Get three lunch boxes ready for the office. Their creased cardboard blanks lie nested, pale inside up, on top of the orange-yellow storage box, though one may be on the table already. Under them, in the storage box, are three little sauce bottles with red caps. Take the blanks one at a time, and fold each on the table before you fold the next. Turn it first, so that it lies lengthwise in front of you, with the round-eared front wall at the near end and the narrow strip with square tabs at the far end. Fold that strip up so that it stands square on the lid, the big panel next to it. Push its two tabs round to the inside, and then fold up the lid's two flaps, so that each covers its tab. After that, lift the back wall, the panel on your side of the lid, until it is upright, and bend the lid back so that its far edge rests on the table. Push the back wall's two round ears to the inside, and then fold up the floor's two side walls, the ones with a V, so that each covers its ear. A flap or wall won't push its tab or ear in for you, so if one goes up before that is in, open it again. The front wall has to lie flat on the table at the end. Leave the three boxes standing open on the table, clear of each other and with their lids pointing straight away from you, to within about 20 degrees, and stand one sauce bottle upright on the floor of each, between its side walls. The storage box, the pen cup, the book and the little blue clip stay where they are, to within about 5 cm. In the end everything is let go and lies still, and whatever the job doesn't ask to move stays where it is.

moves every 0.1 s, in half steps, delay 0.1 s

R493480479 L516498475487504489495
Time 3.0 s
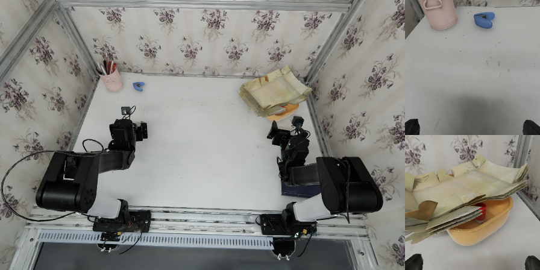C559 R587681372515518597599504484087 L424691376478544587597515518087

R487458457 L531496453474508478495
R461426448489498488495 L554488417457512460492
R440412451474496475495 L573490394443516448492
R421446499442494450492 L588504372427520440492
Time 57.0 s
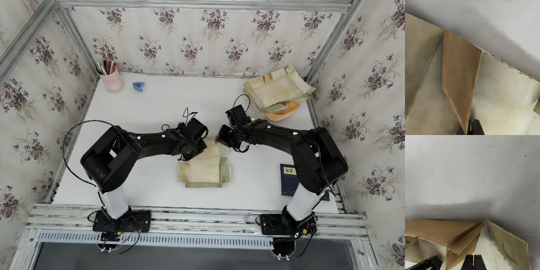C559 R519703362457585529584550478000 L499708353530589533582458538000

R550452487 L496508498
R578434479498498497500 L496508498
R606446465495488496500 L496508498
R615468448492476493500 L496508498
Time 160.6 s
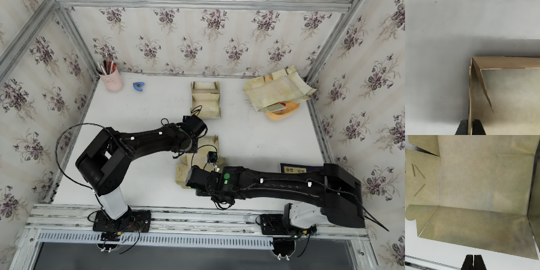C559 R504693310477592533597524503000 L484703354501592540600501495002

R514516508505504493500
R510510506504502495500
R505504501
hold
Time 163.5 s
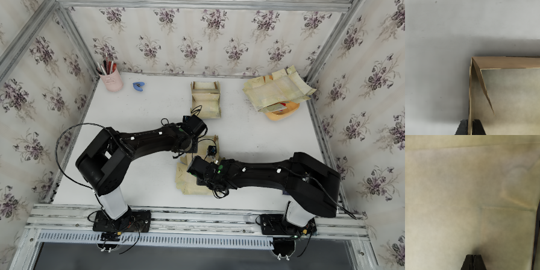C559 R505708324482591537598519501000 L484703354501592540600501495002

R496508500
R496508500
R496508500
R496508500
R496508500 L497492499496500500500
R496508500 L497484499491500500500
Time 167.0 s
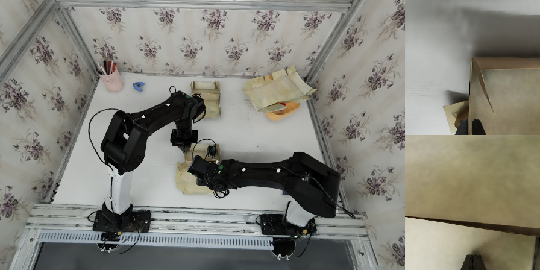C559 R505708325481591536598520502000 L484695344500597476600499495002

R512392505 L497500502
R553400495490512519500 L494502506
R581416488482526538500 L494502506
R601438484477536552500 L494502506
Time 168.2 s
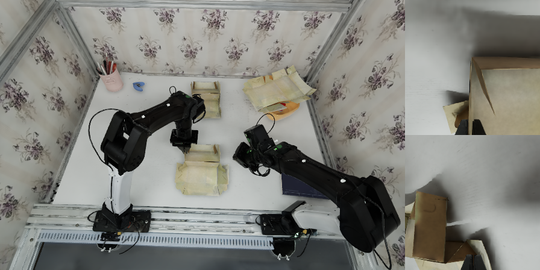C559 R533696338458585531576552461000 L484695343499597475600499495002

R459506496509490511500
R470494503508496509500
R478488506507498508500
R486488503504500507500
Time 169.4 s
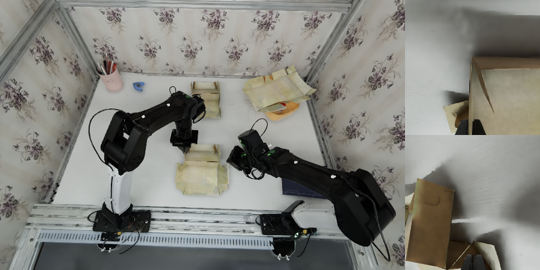C559 R527699337453582532576556467000 L484695344500597476600499495002

R498494501
R498494501
hold
hold
hold
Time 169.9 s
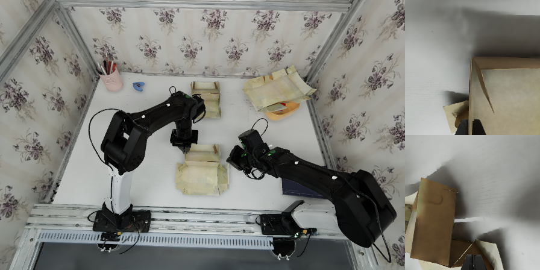C559 R527698337452582532575557467000 L484695344500597476600499495002

R490518487
R482536473
R477540464
R479534468
R475522477502508499500
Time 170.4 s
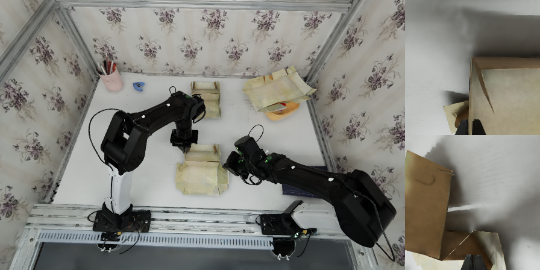C559 R523701332450581530576558469000 L484695344500597476600499495002

R476522479499508498500
R474520487500510496500
R472518495500510496500
R476514502500510496500
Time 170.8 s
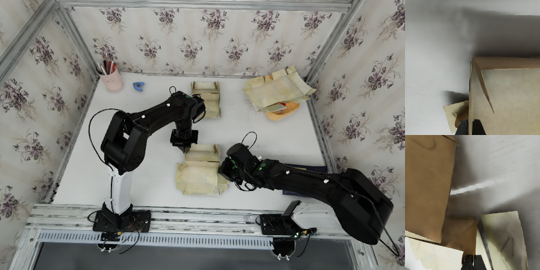C559 R518703326450581530575558470000 L484695344500597476600499495002

R477506513501510497500
R485498518504508500500
R490496519504506500500
R505484509503506498500
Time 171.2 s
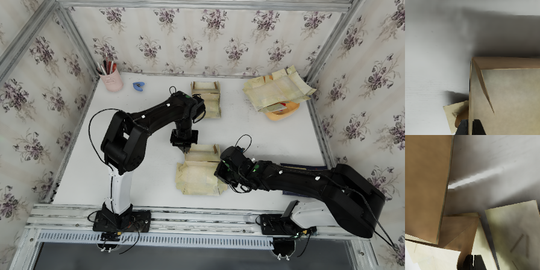C559 R515704326451582530575557468000 L484695344500597476600499495002

R517472502503504498500
R510452494508494477500
R503436489512482456500
R484452488515470438500 L500498500500500500527
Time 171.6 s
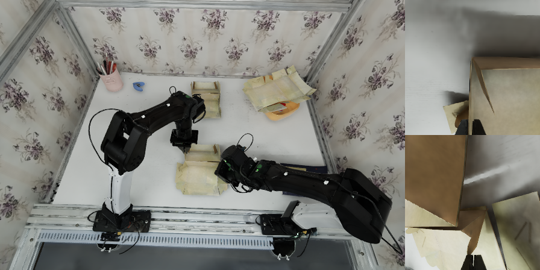C559 R514698325451581531576557470000 L484695344500597476600499495002

R484482488518466427500 L500500500500500500527
R491552492518466423500 L499498498500500500516
R489590497520468426500
R501594506518478446500
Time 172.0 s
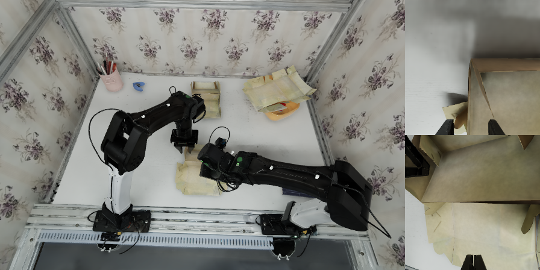C559 R504693323466589531592539492000 L484695344500597476600499495028

R508578514513488467500
R512548521512498484500
R511538519510500490500
R513540515506500490500
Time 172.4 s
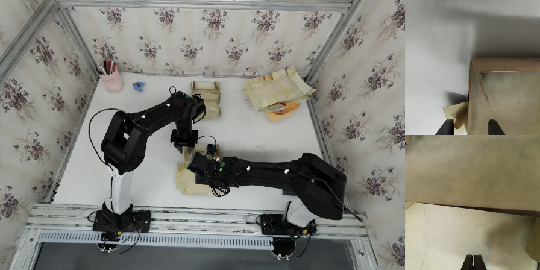C559 R503704323476591533597525500000 L484695344500597476600499495028

R516538512506500490500
R517532509504502491500 L499472505
R517524509504502491500 L500448512
R517520509503502489500 L488418516511488487495
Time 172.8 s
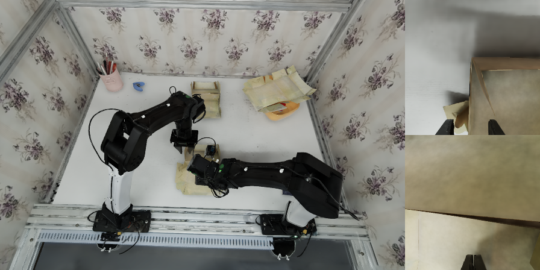C559 R503706323476591534597525501000 L484694344500597476600499495028

R518520508503502489500 L475402517520476475495
R520522507502502487500 L446442494539452450492
R518520508502502487500 L437476485558432428492
R517518506503502489500 L458528475566428419492
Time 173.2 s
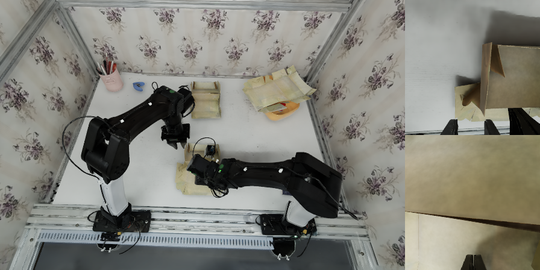C559 R503707324477591534597525501000 L476686341513598485599488509019

R514510504502500492500 L500548504575430414493
R511504503 L547540538564454434494
R511504503 L568516555547472453495
R509504500 L567478570539486467495
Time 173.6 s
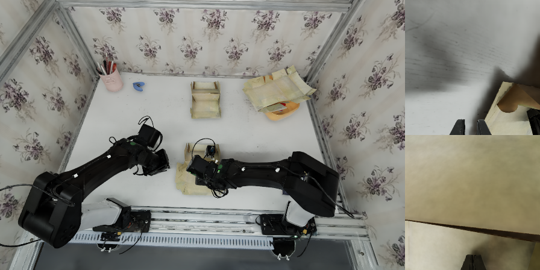C559 R504708324479591536598522501000 L468700329539591514585459533007

R505504497 L552466560529492474495
R505504497 L529470543521494484500
R505504497 L520478530514496488500
R505504497 L516482523511498491500
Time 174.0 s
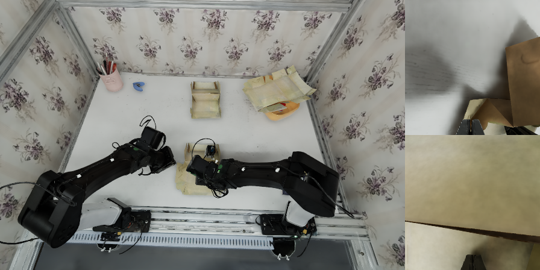C559 R504708325479591536598522502000 L474699334546585525580448532000

R504504495 L514484520509500492506
R505504497 L518504504508500493500
R505504497 L523526487506500494500
R505504497 L527532471
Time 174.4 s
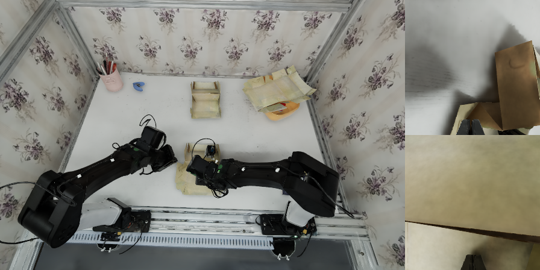C559 R504708325479591536598521502000 L476699335548583528578445530000

R504504495 L525524472
R504504495 L530508483506496499500
R503504498 L532502487506494499500
R503504498 L534498492506494499500
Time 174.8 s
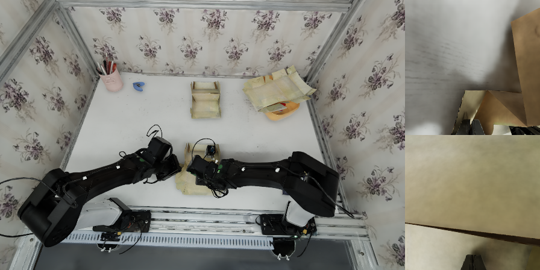C559 R504708325479591536598521502000 L480704328549583525578445529000

R503502498 L536496495506492499500
R502502496 L531498503504492500500
R502502499 L530498508503492501500
L518494515504492500500
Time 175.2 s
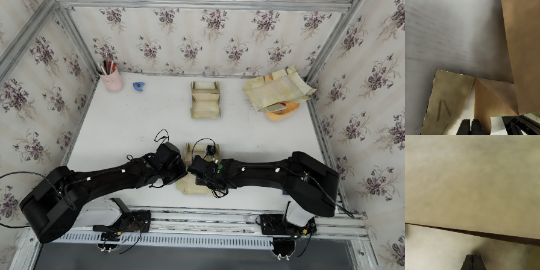C559 R504708325479591536598521502000 L486705325549583526579445529000

L515488519506494499500
L499470514508496498500
L485456506506498499500
L451432503507500501500
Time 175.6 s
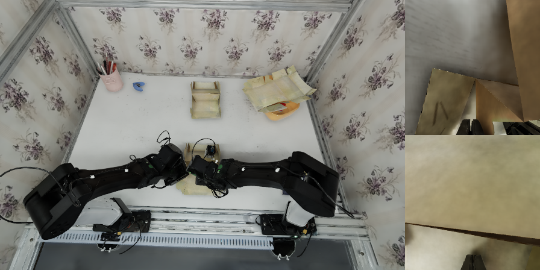C559 R504708325479591536598521502000 L487705325549583527578445530000

L419416500506502503500
L393428494513520515500
L385448480519540529500
L416498470513546532500
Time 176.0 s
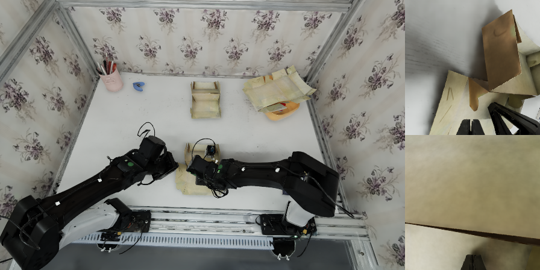C559 R504708325479591536598521502000 L475691328549579536576441526000

L450530469509546527500
L484540472504536519500
L496540481501524511500
L500522491503514505500
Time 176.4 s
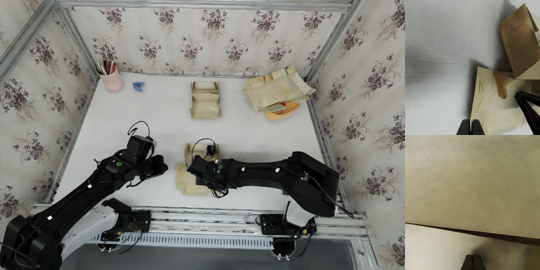C559 R504708325479591536598521502000 L467694325545583531586449511000

L503506501505508501500
L505494504507506501500
L505494504506506499500
L502494503504506500500
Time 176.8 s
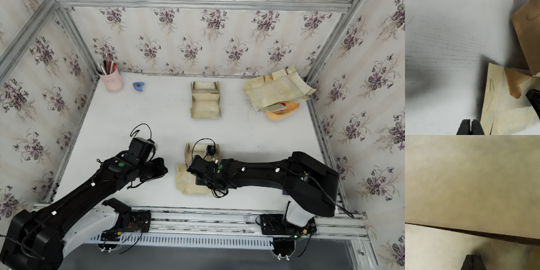C559 R504708325479591536598521502000 L466697324545585529587451509000

L502494503504506500500
L501496502
L503496501
L501496502
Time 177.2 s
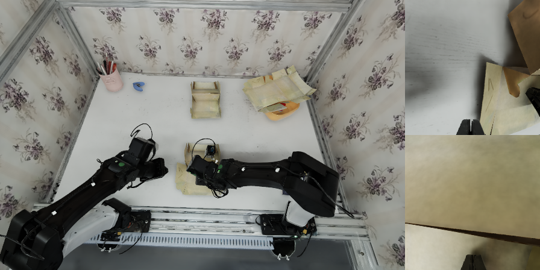C559 R504708325479591536598521502000 L467696324545584529587451506000

hold
hold
hold
L510520506
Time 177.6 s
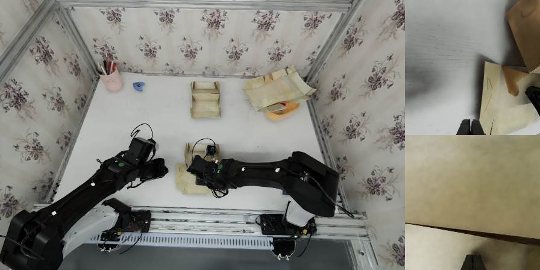C559 R504708325479591536598521502000 L467696324546584529587451505000

L518540511
L520558511
L520562511
L519542512503492501500
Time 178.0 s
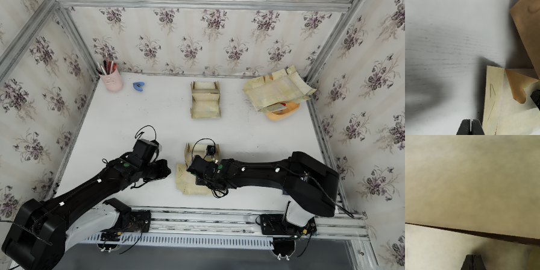C559 R504708325479591536598521502000 L469702324546585527587451504000

L522520515508492498500
L524506509508492498500
L522506499502492499500
L521500493498492501500
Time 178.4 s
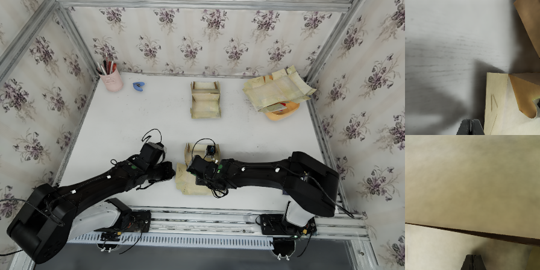C559 R504708325479591536598521502000 L473706325547583529587450502000

L520496491497490502500
L522486494498492501500
L526474501498492501500
L524472505498492501500
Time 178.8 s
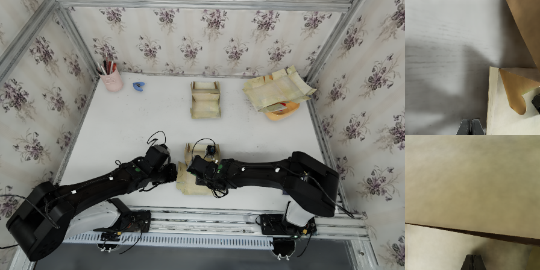C559 R504708325479591536598521502000 L477705323547584529587451502000

L521476504497490502500
L513490499496490505500
L511500496494490506500
L512506498494492506500
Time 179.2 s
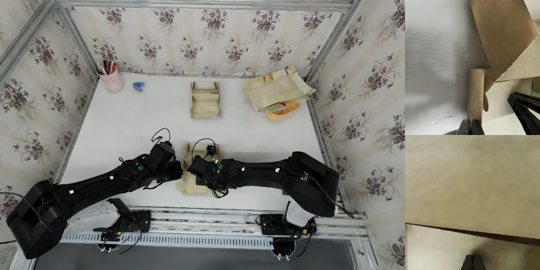C559 R504708325480591536598521502000 L482700324548582530586449502000

L516508500496492505500
L511506503498492504500
L506502506499492503500
R498474504 L486484512501492502500
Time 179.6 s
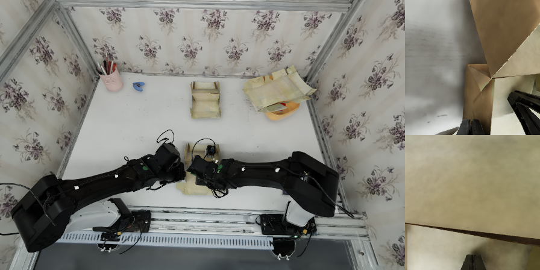C559 R504708325480591536598521502000 L484701322547584528587451503000

R496448509 L469472515501492502500
R508414509 L458444508501494502525
R511382512 L451428495499498503525
R534370515510500513500 L469436478500502521526
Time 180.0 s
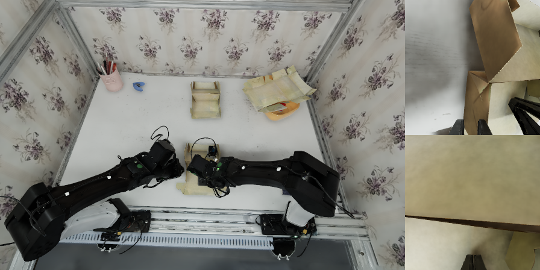C559 R508707323487594531599513500000 L481695325547582533586448505017

R559370515513498518500 L483458466499506539512
R589396511512502525500 L499492462499506558506
R605422507507502528500 L498512469501500566500
R598456506503506546500 L495524480507492569500
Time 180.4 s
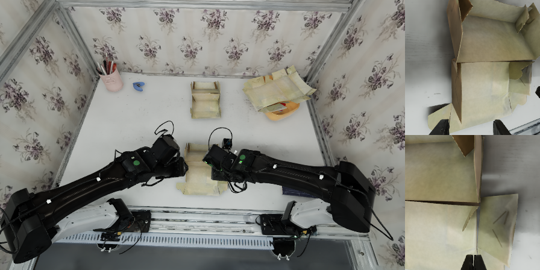C559 R522693323484594531598518497000 L484685321540586531591459496036

R581474509503508565500 L493522488514490568500
R537496513506504563500 L485528502515488554500
R489498525513498555500 L478532515514486540500
R449484536521490541500 L470530520510486526500
